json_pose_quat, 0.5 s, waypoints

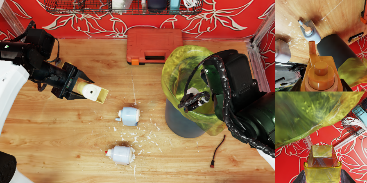R 320 -223 384, 83 -21 -51, 51 68 53, 47. L 330 157 246, 5 -64 -77, 82 -42 40, 45. Camera 12 -24 838, 46 3 -89, 2 -100 -2
{"right": {"position": [0.320, -0.223, 0.384], "rotation": [0.482, 0.388, 0.779, 0.102], "gripper": 0.047}, "left": {"position": [0.330, 0.157, 0.246], "rotation": [0.313, 0.830, 0.441, -0.135], "gripper": 0.045}}

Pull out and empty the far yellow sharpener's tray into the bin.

{"right": {"position": [0.316, -0.214, 0.391], "rotation": [0.484, 0.404, 0.763, 0.145], "gripper": 0.002}, "left": {"rotation": [0.313, 0.830, 0.441, -0.136], "gripper": 0.000}}
